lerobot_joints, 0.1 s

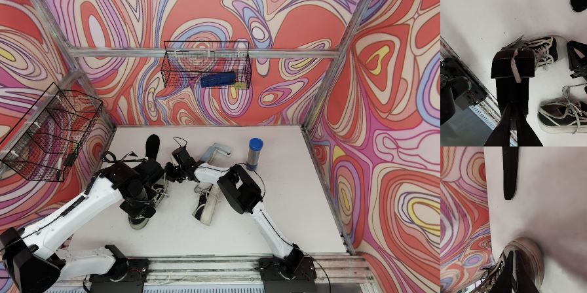R joints 46 143 106 -1 -30 61, 378 210 43, 11 83 -54, 5 -55 -83, 2. L joints -37 73 67 -84 -12 -94, 173 217 171, 11 16 -98, 84 -54 0, 7. Camera -118 -57 873, 63 -1 -78, -1 -100 0
{"right_j1.pos": 45.5, "right_j2.pos": 143.4, "right_j3.pos": 106.0, "right_j4.pos": -1.3, "right_j5.pos": -30.1, "right_j6.pos": 60.7, "right_grip.pos": 2, "left_j1.pos": -37.0, "left_j2.pos": 73.3, "left_j3.pos": 66.9, "left_j4.pos": -84.2, "left_j5.pos": -11.8, "left_j6.pos": -93.8, "left_grip.pos": 7}

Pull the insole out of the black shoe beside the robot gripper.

{"right_j1.pos": 45.5, "right_j2.pos": 144.4, "right_j3.pos": 105.4, "right_j4.pos": -5.4, "right_j5.pos": -29.6, "right_j6.pos": 60.7, "right_grip.pos": 3, "left_j1.pos": -39.0, "left_j2.pos": 73.9, "left_j3.pos": 67.8, "left_j4.pos": -80.6, "left_j5.pos": -6.5, "left_j6.pos": -101.8, "left_grip.pos": 0}
